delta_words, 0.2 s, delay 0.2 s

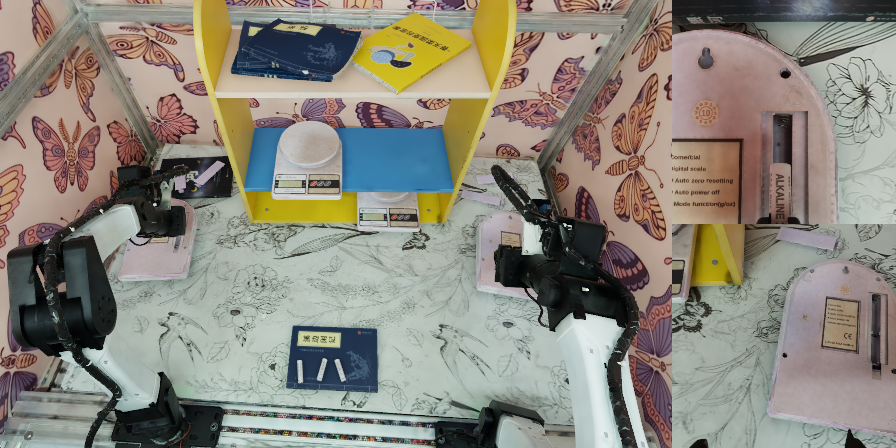R 330 647 372, 4 72 70, 100 0 -5, 60. L -390 778 539, -3 86 51, 100 0 6, 9. Camera 848, 0 82 57, 100 1 0

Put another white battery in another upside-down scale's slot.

R right 0 tipaway 0 open 1 L right 3 down 20 away 9 tipnear 2 tipright 1 close 9
